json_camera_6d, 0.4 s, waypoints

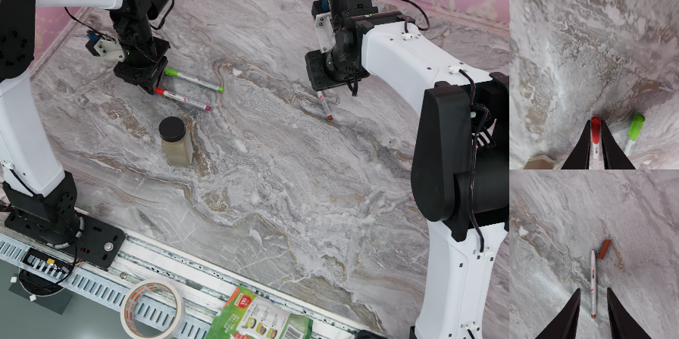R 132 -179 801, -12 -1 99, 96 -25 12, 35. L -207 -167 843, -2 44 90, 38 -83 41, 12. Camera 703, 0 -44 -90
{"right": {"position": [0.132, -0.179, 0.801], "rotation": [-0.250, -0.968, -0.038, 0.961, -0.253, 0.116], "gripper": 0.035}, "left": {"position": [-0.207, -0.167, 0.843], "rotation": [-0.924, -0.349, 0.155, 0.382, -0.826, 0.415], "gripper": 0.012}}

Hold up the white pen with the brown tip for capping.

{"right": {"position": [0.132, -0.169, 0.815], "rotation": [-0.216, -0.957, -0.193, 0.964, -0.241, 0.116], "gripper": 0.035}, "left": {"position": [-0.206, -0.167, 0.843], "rotation": [-0.922, -0.355, 0.154, 0.387, -0.826, 0.409], "gripper": 0.000}}
